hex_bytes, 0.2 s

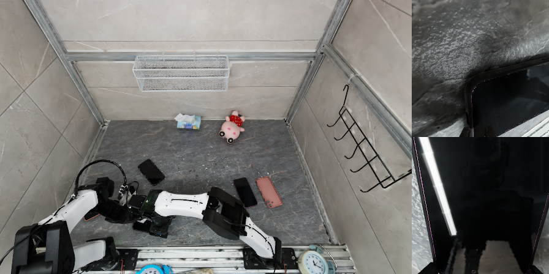R -168 863 236, 0 100 0, 17 0 99, 67. L -309 857 255, 45 89 -7, 87 -46 -16, 13. Camera 888, 0 77 64, 100 0 0

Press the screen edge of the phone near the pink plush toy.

8017F880480080080048782C80B7AB84A80F782DD3
